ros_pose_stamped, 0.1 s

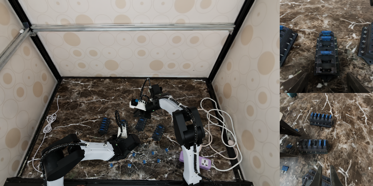R 397 -53 92, -2 79 -61, 100 2 -1, 15. L 297 20 32, 77 4 -63, 2 -100 -4, 64. Camera -100 -74 929, 62 -1 -79, -2 -100 -1
right_pose: {position: {x: 0.3969, y: -0.0525, z: 0.0921}, orientation: {x: -0.630, y: -0.640, z: -0.305, w: 0.317}}
right_gripper: {position: 0.0148}
left_pose: {position: {x: 0.2968, y: 0.0200, z: 0.0319}, orientation: {x: -0.903, y: -0.003, z: -0.429, w: 0.023}}
left_gripper: {position: 0.0642}

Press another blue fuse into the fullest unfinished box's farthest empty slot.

right_pose: {position: {x: 0.3851, y: -0.0492, z: 0.1082}, orientation: {x: -0.649, y: -0.617, z: -0.268, w: 0.355}}
right_gripper: {position: 0.0161}
left_pose: {position: {x: 0.2829, y: 0.0329, z: 0.0716}, orientation: {x: -0.922, y: -0.029, z: -0.384, w: 0.023}}
left_gripper: {position: 0.0651}
